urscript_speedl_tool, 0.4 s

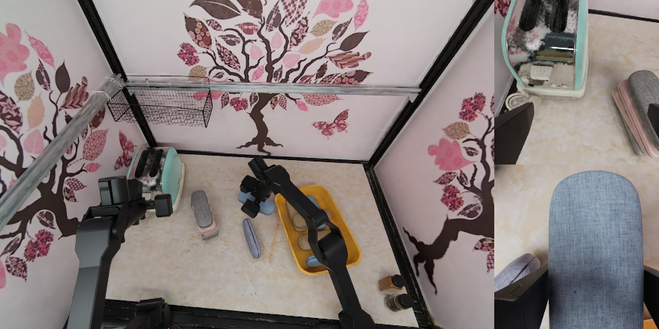R 26 783 459, -29 94 16, 50 1 86, 58. L -315 593 347, -8 70 71, 99 0 10, 86. Camera 885, 0 77 64, 100 0 0

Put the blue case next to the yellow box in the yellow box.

speedl(in_tool([0.001, 0.000, 0.001, 0.00, 0.00, -0.02]), a=5) # right
rq_move(130) # right
speedl(in_tool([0.000, 0.000, 0.000, 0.00, 0.00, 0.00]), a=5) # left
rq_move(0) # left
